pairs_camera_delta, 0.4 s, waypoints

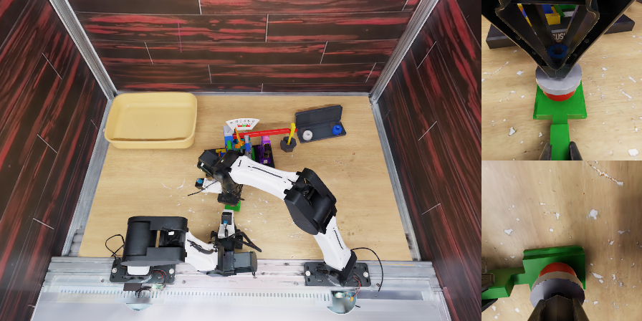R -30 126 989, 2 46 89, 21 -87 44, 21. L -36 205 984, 10 -61 79, 99 8 -7, 14. Camera 981, -1 -49 -87

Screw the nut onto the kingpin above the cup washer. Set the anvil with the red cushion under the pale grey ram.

R: position x=+1 y=+2 z=+3 rotation rx=+0.4 ry=+17.8 rz=+34.1 grip=-7 | L: grip=-14
